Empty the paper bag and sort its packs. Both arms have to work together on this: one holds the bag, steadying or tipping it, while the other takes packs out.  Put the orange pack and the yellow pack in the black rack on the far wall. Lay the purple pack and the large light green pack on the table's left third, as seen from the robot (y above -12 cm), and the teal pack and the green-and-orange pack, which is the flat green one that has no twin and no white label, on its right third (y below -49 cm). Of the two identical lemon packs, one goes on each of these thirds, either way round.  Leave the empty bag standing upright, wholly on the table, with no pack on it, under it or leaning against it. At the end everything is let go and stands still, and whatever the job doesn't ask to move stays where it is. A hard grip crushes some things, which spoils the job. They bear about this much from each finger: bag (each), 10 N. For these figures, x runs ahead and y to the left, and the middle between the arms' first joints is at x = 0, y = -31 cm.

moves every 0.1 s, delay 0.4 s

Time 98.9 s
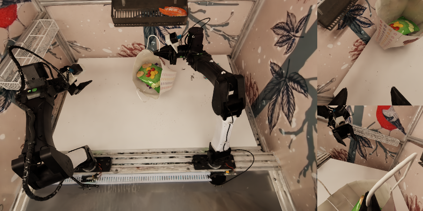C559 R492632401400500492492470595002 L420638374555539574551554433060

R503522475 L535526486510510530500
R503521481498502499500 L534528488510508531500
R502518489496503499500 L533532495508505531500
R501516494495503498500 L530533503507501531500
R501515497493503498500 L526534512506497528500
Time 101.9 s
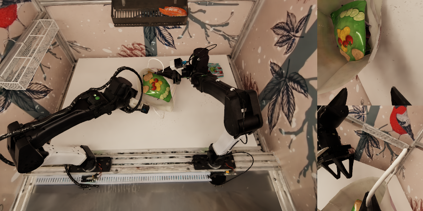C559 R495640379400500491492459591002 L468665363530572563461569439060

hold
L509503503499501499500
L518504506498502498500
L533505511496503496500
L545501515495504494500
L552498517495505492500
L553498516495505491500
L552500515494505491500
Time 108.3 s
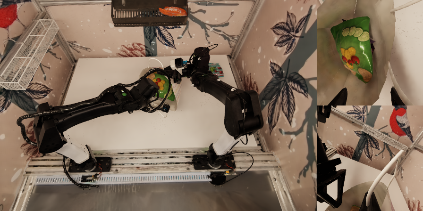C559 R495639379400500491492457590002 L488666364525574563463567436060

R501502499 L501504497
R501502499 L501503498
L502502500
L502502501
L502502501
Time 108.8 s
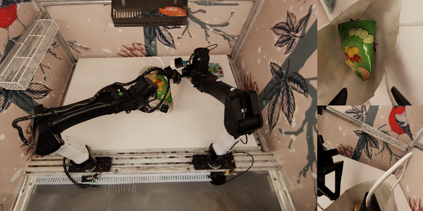C559 R495640380400500492493458591002 L486663361525574562462567436060

L501501501
L501501501
L501501501
L501502501
L501501501
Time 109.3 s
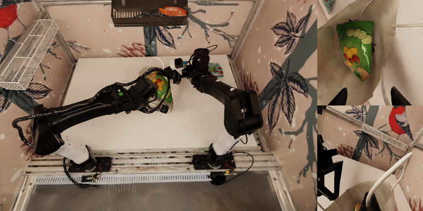C559 R495640380400500492493458591002 L486664361525575562462566435060

L501501501
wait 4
L508499507498505498514
L515499513496509497514
L526500522493517495508
L532501528492522493500
L536513525491527492500
L539523518490530491500
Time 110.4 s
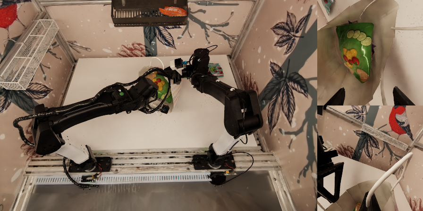C559 R495640379400500492493458591002 L488664361527575560461565435070

L538530513491529490500
L536530512492528490500
L525526512495521492500
L516521513498515494500
R500499502 L509511508500510495500
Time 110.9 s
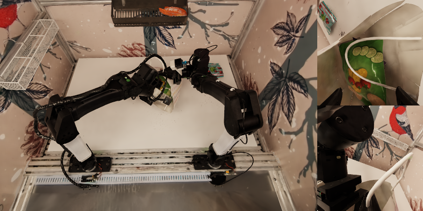C559 R495640379400500492492459591002 L497670373543579543452560436074

R500499502 L506503503500507496500
R500498502 L503501499500505498500
R500498502 L501502498499504499500
R500499502 L500503498
R500499502 L499503498
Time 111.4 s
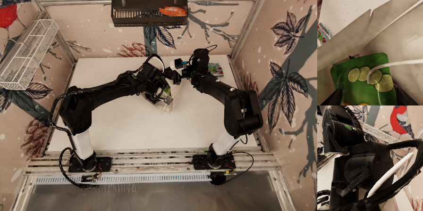C559 R495640379400500491492459591002 L504680378556578529446560442074

R500499502 L499503499
R500498502 L499503499
R500498502 L499502499
R500499502 L499501499
R500499502
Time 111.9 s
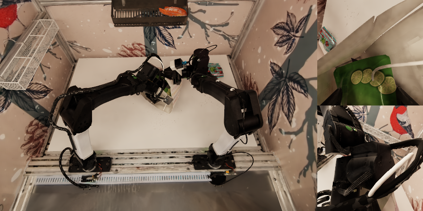C559 R495640379400500491492460591002 L505680378558577527445562444074

R500498501
R500499502
R500499502 L499501499
R500499501
hold
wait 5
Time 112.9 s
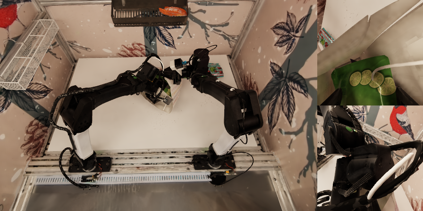C559 R495640379400500491492459591002 L505680378558577526444561444074

hold
L495493497
L490487494
R502498502498499500500 L481477488
R505496504496499499500 L475465483
R509493507493499499500 L470457479
R513491508491499499500 L469459477
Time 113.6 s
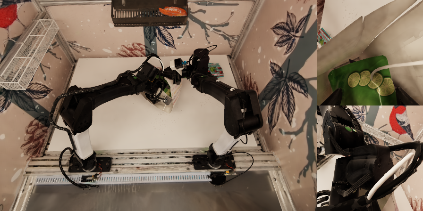C559 R495640379400500492492459591002 L504681378558578526444560443074

R514492506490499500500 L468467476
R514492504490498500500 L467473476
R512494501490497500500 L470477479498501502500
R510494500491497500500 L474477481
R508496497493496500500 L481480484
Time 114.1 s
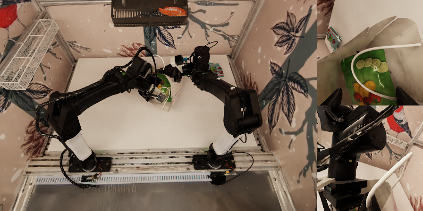C559 R496639382400500493494463593002 L496667374559576528446563444074

R506497496494496500500 L487481487
R505497495496496500500 L492483492
R505497495496496500500 L496485495502501498500
R505497495496496500500 L498486496503501498500
R505497495497496500500 L499487497503501497500
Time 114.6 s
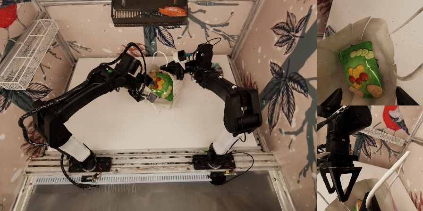C559 R499637385400500495495469595002 L487660368556578526444559442074

R504497496497497500500 L500486498503501497500
R502498496 L500486498503501497500
R500498497 L500488498503501497500
R500498497 L501492499
R499498498 L501497500
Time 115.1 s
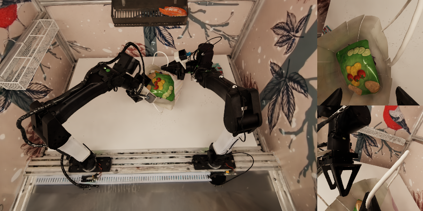C559 R500637384400500493494471596002 L485659366555579525443558442074

R499498498
R499498498 L501501502
R499498498 L501501502
R499498498 L501501502
R499498499 L501501502
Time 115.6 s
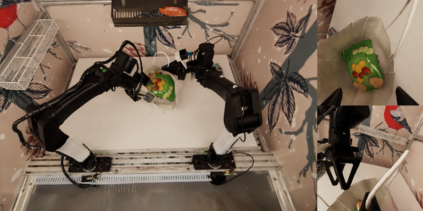C559 R500637384400500492493473596002 L485655366558577526444561444074

R499498499 L501501502
R499498499 L501501502
R499498499 L501502501
R499498499 L501502501
R499498499 L501502501
R500498499 L500502500
L500502500
L500502500
L500502500
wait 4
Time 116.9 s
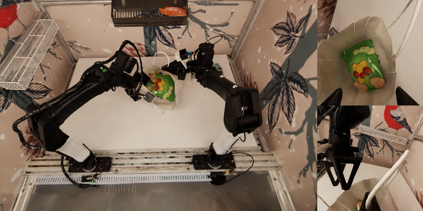C559 R500637384400500492493474596002 L485655366558577527444561444074

L507506504500498500500
L514512507500497499500
L524521514501494499500
L531528518502492498500
L534533520502490498500
L534535522502489498500
L528533523502490498500
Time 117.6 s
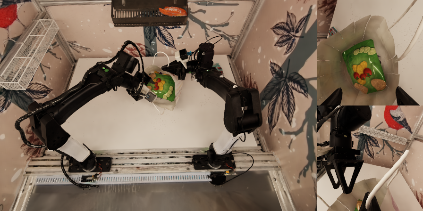C559 R500637384400500492493474596002 L487657368558577527445562444074

L522532522503491497500
L514531520503493498500
L510531518502494499500
L508526515502496499500
L505522513501497499500
